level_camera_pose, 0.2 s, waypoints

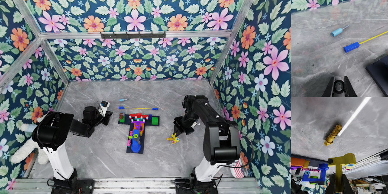R 155 778 355, -42 87 -25, 50 0 -86, 10. L -249 856 546, 44 50 75, 86 0 -51, 17. Camera 883, -1 78 62, 100 1 0
R539694339458587475550500414010 L438714386544550575586500449017

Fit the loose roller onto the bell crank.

R539694339458587474551500414000 L441701385544550575586500450002
